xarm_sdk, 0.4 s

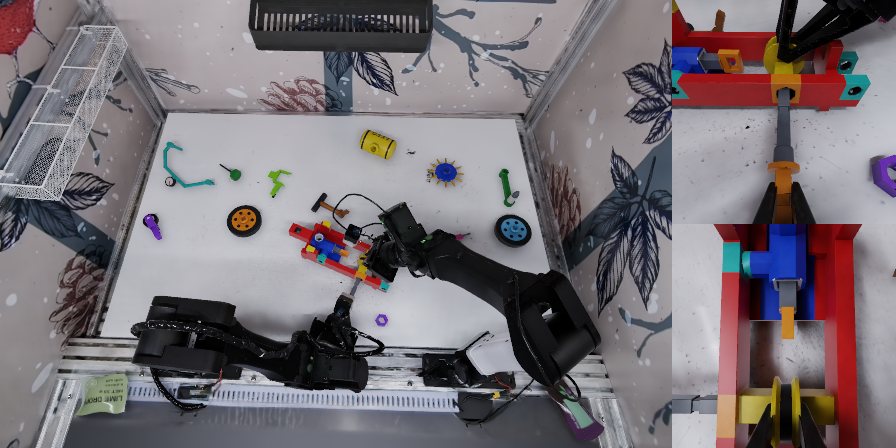R 236 -79 56, 20 48 -85, 93 -38 0, 16. L 116 -24 34, 81 -30 -49, -37 -93 -3, 10. Camera -100 -22 908, 45 3 -89, 4 -100 -1
right.set_servo_cartesian([236.3, -78.6, 56.0, -179.9, -31.5, 67.7])
right.set_gripper_position(142)
left.set_servo_cartesian([116.0, -24.5, 34.4, -176.0, -60.4, -25.1])
left.set_gripper_position(89)

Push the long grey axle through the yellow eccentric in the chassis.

right.set_servo_cartesian([224.0, -79.0, 50.1, -176.7, -30.3, 67.1])
right.set_gripper_position(0)
left.set_servo_cartesian([139.5, -32.2, 38.2, -176.4, -61.4, -23.9])
left.set_gripper_position(0)
